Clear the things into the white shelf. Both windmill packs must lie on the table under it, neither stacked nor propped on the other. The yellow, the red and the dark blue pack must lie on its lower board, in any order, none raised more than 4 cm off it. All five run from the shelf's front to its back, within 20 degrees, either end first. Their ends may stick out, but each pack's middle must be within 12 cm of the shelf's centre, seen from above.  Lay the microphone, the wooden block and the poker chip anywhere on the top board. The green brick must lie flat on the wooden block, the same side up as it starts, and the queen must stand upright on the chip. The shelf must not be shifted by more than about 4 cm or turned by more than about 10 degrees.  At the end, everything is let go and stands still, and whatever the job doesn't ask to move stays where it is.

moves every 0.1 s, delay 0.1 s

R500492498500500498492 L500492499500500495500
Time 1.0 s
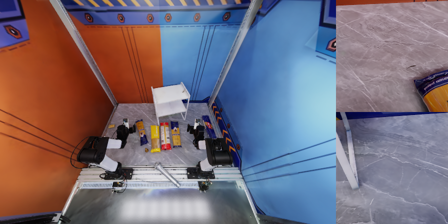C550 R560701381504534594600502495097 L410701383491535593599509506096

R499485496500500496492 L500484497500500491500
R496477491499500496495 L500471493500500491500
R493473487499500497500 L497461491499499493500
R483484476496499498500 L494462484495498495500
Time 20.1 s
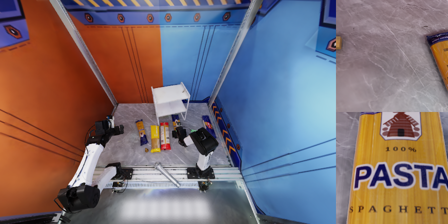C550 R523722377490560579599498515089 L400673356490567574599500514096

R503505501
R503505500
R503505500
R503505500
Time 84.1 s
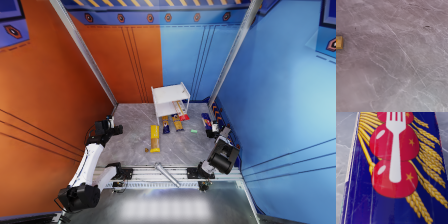C550 R593701367496562578600500506061 L400673356489567574599500514087

R455398492519493494490
R456401490518494496490
R455400491518494496490
R453397492520494496490
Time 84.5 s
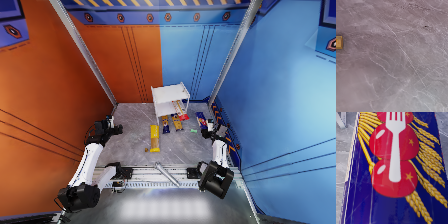C550 R576687358491566575599501511061 L400673356489567574599500514087

R447401493521492497490
R443407493521491498490
R444420500521491499490
R447430507521493501490
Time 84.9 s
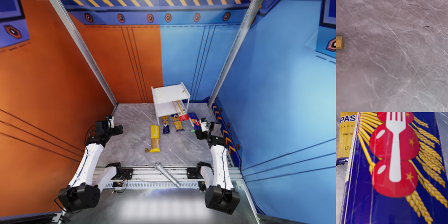C550 R558675349484570570598501521061 L400673356489567574599500514087

R456440516521495502490
R464446523521497504490
R479442528524501506490
R489436532528503507490
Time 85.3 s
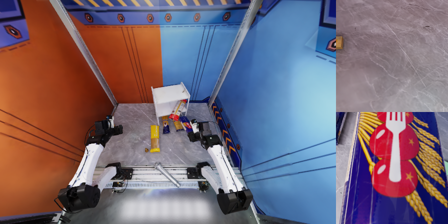C550 R544677344480578559595500532061 L400673356489567574599500514087

R493429534532503508490
R493426535534502508490
R491426535534500509490
R490426535534500509490
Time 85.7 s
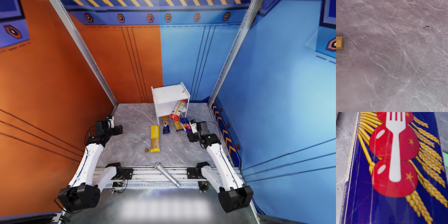C550 R545679344484580558596499528061 L400673356489567574599500514087

R490429534533499509490
R490438532530499508490
R491453530524499506490
R491467527519498505490
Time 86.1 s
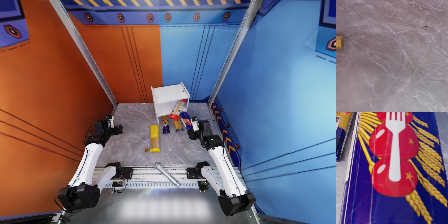C550 R544668346482570569596498527061 L400673356489567574599500514087

R493475524515499504490
R494478521513499503490
R495481519512499502490
R497483517511500502490
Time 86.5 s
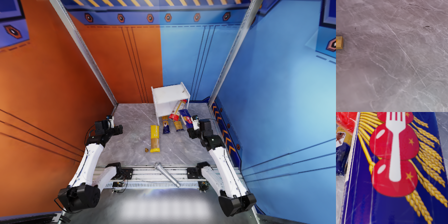C550 R543665349480565573596499528061 L400673356489567574599500514087

R498485514509500502490
R498488511508500501490
R498491508505500501490
R499495505503500500490
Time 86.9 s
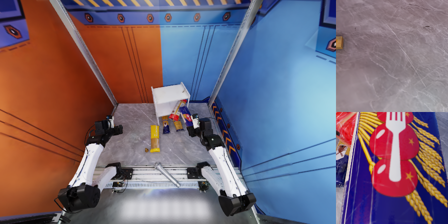C550 R542662352478560577596498528061 L400673356489567574599500514087

R501498502
hold
hold
hold
